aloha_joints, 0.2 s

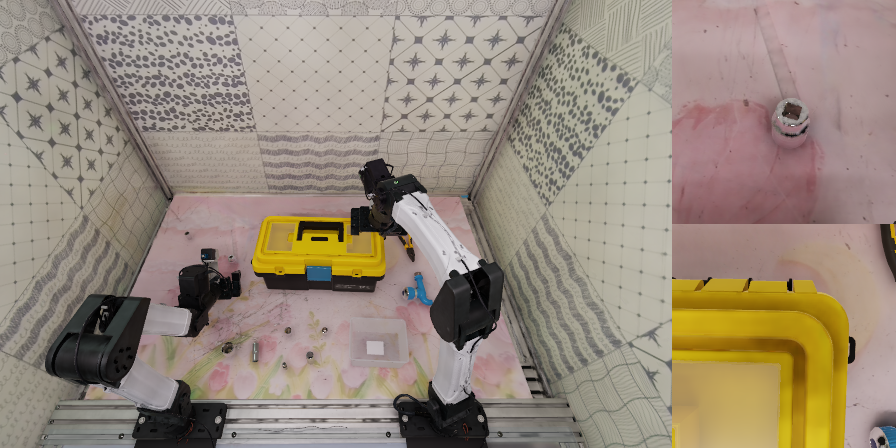R joints 23 107 109 -70 7 21, 404 -161 210, 37 3 -93, -1 -100 -3, 92. L joints -5 90 21 37 -4 -3, 367 282 44, 85 -1 -53, 1 -100 3, 92. Camera -140 -52 873, 65 -1 -76, 0 -100 0
[-0.095, 1.568, 0.369, 0.643, -0.075, -0.057, 1.00, 0.393, 1.867, 1.899, -1.228, 0.119, 0.365, 0.99]

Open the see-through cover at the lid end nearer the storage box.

[-0.095, 1.568, 0.369, 0.643, -0.075, -0.057, 1.00, 0.434, 1.892, 1.961, -1.288, 0.153, 0.423, 1.00]
